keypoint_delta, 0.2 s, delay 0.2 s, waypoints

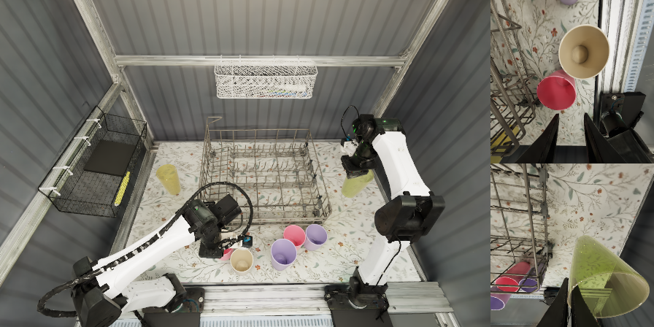R 383 655 477, 2 100 5, 99 -3 12, 6. L -90 723 241, 7 100 4, -7 4 -100, 34. Camera 884, 0 77 63, 100 0 0

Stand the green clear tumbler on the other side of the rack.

R546582568502501490491502485 L512521495476497481482505489
